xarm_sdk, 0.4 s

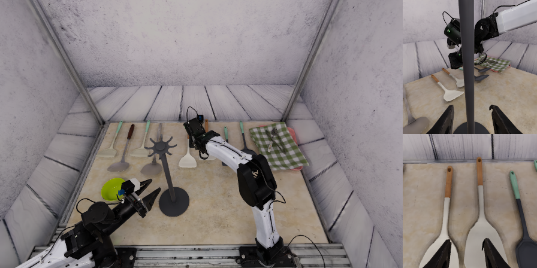R 480 -52 155, 72 -1 -70, -1 -100 0, 35. L 176 116 252, 73 -68 -1, -68 -73 0, 44. Camera -148 -54 891, 67 0 -74, -1 -100 0
right.set_servo_cartesian([480.2, -52.3, 155.1, 179.7, -45.7, -0.1])
right.set_gripper_position(329)
left.set_servo_cartesian([175.7, 115.7, 252.3, -172.0, -89.1, -50.9])
left.set_gripper_position(415)

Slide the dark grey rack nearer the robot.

finish()
